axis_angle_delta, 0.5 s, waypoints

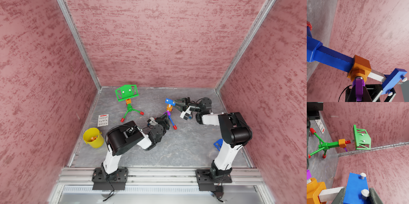R 380 -78 237, 16 99 5, 16 -7 99, 33. L 342 -31 163, 93 -37 1, 16 42 89, 7. Camera -120 75 863, 63 -2 -78, 0 -100 3

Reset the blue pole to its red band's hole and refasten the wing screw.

right position: 0.3 -0.2 -0.1; rotation: 0.02 0.95 -0.31 0.5; gripper: 2.6
left position: -0.5 0.2 0.1; rotation: -0.15 0.50 -0.85 0.5; gripper: 0.5
